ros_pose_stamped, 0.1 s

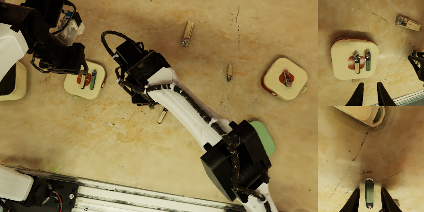R 307 46 15, -1 -1 -100, 22 -98 1, 32. L 333 238 111, -1 -25 -97, 1 -97 25, 20. Camera 150 0 767, 18 3 -98, 16 -99 0
right_pose: {position: {x: 0.3073, y: 0.0460, z: 0.0146}, orientation: {x: 0.994, y: 0.110, z: -0.004, w: 0.005}}
right_gripper: {position: 0.0319}
left_pose: {position: {x: 0.3331, y: 0.2381, z: 0.1114}, orientation: {x: 0.992, y: 0.004, z: -0.005, w: 0.126}}
left_gripper: {position: 0.0195}

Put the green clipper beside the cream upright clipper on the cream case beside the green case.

right_pose: {position: {x: 0.3073, y: 0.0462, z: 0.0143}, orientation: {x: 0.993, y: 0.115, z: -0.004, w: 0.001}}
right_gripper: {position: 0.0000}
left_pose: {position: {x: 0.3332, y: 0.2381, z: 0.1115}, orientation: {x: 0.992, y: 0.004, z: -0.006, w: 0.126}}
left_gripper: {position: 0.0289}
